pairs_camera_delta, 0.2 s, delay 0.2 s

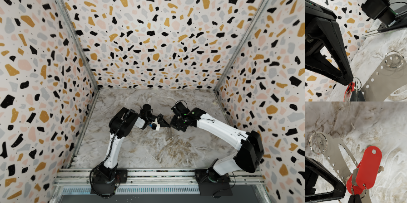R 138 161 819, -24 37 90, 86 52 1, 2. L 108 164 841, 89 36 -28, -30 92 25, 2. Camera 874, 3 -64 -76

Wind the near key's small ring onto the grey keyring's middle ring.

R: position x=-2 y=+21 z=-1 rotation rx=-4.6 ry=-0.4 rz=-1.8 grip=-2 | L: position x=+2 y=-8 z=-4 rotation rx=+1.6 ry=+0.9 rz=-0.7 grip=-2
